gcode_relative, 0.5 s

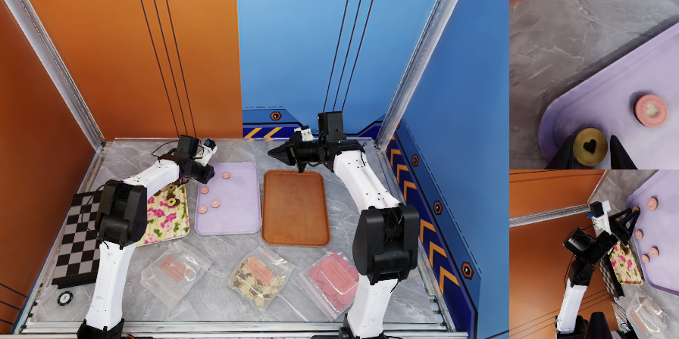R 457 -114 258, 32 87 -38, -23 -32 -92, 0. L 577 113 26, 52 -32 -80, -52 -85 0, 32. Camera -128 -62 881, 64 0 -77, 0 -100 -1

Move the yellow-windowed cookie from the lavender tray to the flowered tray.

T2 G91 G1 X0.3 Y-0.5 Z25.6 A0.0 B0.0 C0.0 S27.1
